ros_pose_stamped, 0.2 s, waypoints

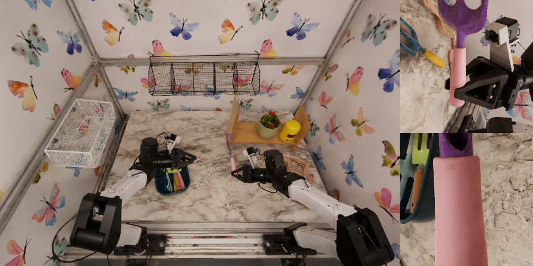R 255 -100 141, 32 80 -51, 36 -60 -71, 24. L 285 95 212, 18 -97 -19, -29 -23 93, 59. Camera -108 55 894, 62 0 -79, 0 -100 -1
right_pose: {position: {x: 0.2550, y: -0.1000, z: 0.1409}, orientation: {x: -0.864, y: -0.094, z: -0.232, w: 0.436}}
right_gripper: {position: 0.0235}
left_pose: {position: {x: 0.2846, y: 0.0949, z: 0.2122}, orientation: {x: 0.769, y: -0.058, z: 0.162, w: 0.616}}
left_gripper: {position: 0.0594}

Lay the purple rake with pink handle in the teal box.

right_pose: {position: {x: 0.2608, y: -0.0341, z: 0.1735}, orientation: {x: -0.773, y: -0.074, z: -0.191, w: 0.600}}
right_gripper: {position: 0.0000}
left_pose: {position: {x: 0.2827, y: 0.0941, z: 0.2101}, orientation: {x: 0.769, y: -0.061, z: 0.155, w: 0.617}}
left_gripper: {position: 0.0605}
